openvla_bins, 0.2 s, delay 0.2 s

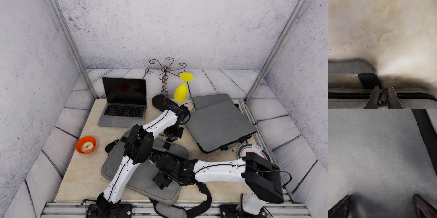R -17 319 802, -47 31 83, 60 -58 55, 87. L 56 176 958, 1 65 76, 95 22 -20, 10. Camera 876, 1 -66 -75

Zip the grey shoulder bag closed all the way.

128 128 128 128 128 128 243 141 132 126 130 135 132 0
